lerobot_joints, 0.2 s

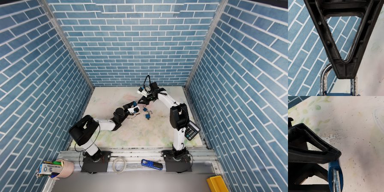R joints 21 114 97 -46 -56 -32, 379 -18 199, -5 86 -50, 90 -17 -40, 5. L joints -39 97 36 58 -6 53, 371 26 183, 83 -55 -7, -37 -47 -80, 37. Camera -139 -59 903, 64 0 -77, -1 -100 -1
{"right_j1.pos": 20.7, "right_j2.pos": 113.9, "right_j3.pos": 96.5, "right_j4.pos": -46.5, "right_j5.pos": -56.1, "right_j6.pos": -32.2, "right_grip.pos": 6, "left_j1.pos": -38.6, "left_j2.pos": 97.4, "left_j3.pos": 35.8, "left_j4.pos": 57.5, "left_j5.pos": -6.1, "left_j6.pos": 52.8, "left_grip.pos": 40}

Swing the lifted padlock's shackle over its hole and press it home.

{"right_j1.pos": 23.8, "right_j2.pos": 115.1, "right_j3.pos": 96.2, "right_j4.pos": -44.4, "right_j5.pos": -59.3, "right_j6.pos": -28.5, "right_grip.pos": 0, "left_j1.pos": -40.0, "left_j2.pos": 97.7, "left_j3.pos": 37.2, "left_j4.pos": 60.1, "left_j5.pos": -1.8, "left_j6.pos": 53.0, "left_grip.pos": 0}
